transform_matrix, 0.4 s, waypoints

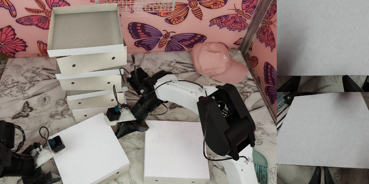R 276 57 89, -40 64 -66, 86 52 -2, 8. L 163 248 84, 27 -47 -84, -86 -50 0, 74. Camera -117 1 803, 62 -1 -78, 0 -100 1
right matrix: -0.324 0.856 -0.401 0.276 0.575 0.516 0.636 0.057 0.751 -0.024 -0.659 0.089; gripper: 0.008
left matrix: 0.422 -0.864 0.274 0.163 -0.727 -0.503 -0.467 0.248 0.542 -0.002 -0.840 0.084; gripper: 0.074

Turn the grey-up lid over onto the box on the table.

right matrix: -0.305 0.857 -0.415 0.278 0.631 0.508 0.586 0.039 0.713 -0.083 -0.696 0.087; gripper: 0.007
left matrix: 0.473 -0.853 0.222 0.147 -0.689 -0.514 -0.511 0.244 0.550 0.089 -0.830 0.086; gripper: 0.075
